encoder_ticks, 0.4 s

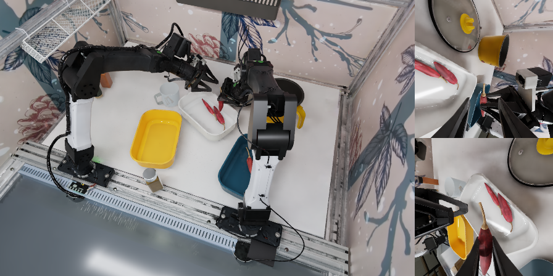R joints 18 107 88 -50 -32 14, 375 -88 148, 11 60 -80, 21 -80 -57, 21. L joints -28 114 87 -15 39 -62, 415 -33 167, 21 -82 -53, 17 -50 85, 46. Camera -252 -246 842, 53 18 -83, 33 -94 0
2256,3270,3045,1478,1688,2205,21,1724,3348,3033,1879,2492,1345,46

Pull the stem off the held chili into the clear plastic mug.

2257,3268,3052,1479,1689,2206,19,1725,3349,3035,1888,2494,1345,46
